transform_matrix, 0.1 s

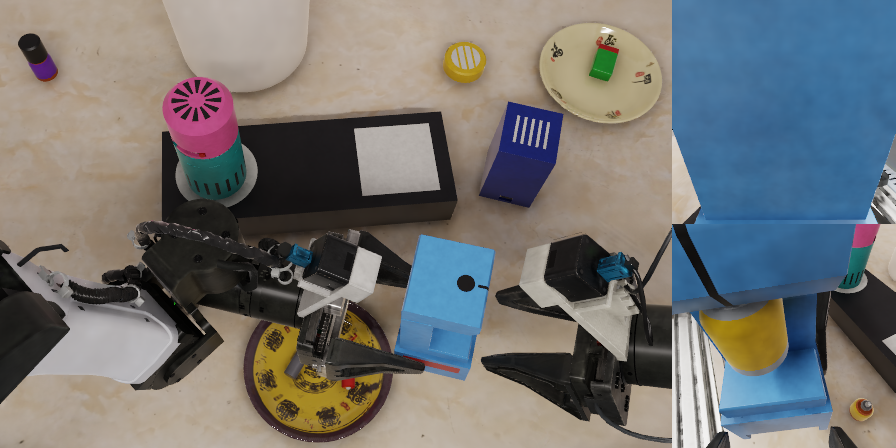R 155 -146 212, 24 83 -50, 94 -33 -9, 52. L 173 -80 176, -25 -97 3, -97 25 -4, 64. Camera 3 -2 745, 41 -2 -91, -1 -100 2
right matrix: 0.242 0.941 0.237 0.155 0.452 -0.326 0.830 -0.146 0.858 -0.093 -0.504 0.212; gripper: 0.052
left matrix: -0.029 -0.967 -0.253 0.173 0.033 0.252 -0.967 -0.080 0.999 -0.036 0.025 0.176; gripper: 0.064

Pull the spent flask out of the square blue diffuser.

right matrix: 0.149 0.962 0.229 0.150 0.432 -0.272 0.860 -0.148 0.890 -0.029 -0.456 0.239
left matrix: 0.021 -0.966 -0.256 0.171 -0.013 0.256 -0.967 -0.078 1.000 0.024 -0.007 0.163; gripper: 0.023
